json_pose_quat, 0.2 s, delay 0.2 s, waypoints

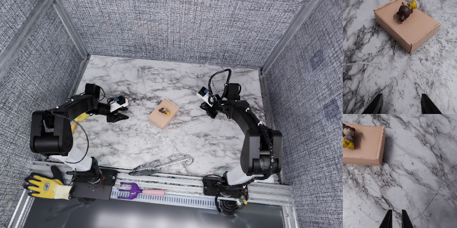R 372 -178 111, 38 59 -71, 87 -49 6, 12. L 306 208 82, 22 -75 -63, -96 -29 2, 47. Camera -106 -50 915, 46 3 -89, 9 -100 2
{"right": {"position": [0.372, -0.178, 0.111], "rotation": [0.170, -0.793, -0.476, -0.341], "gripper": 0.012}, "left": {"position": [0.306, 0.208, 0.082], "rotation": [0.263, 0.728, -0.533, 0.341], "gripper": 0.047}}

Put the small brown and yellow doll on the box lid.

{"done": true}
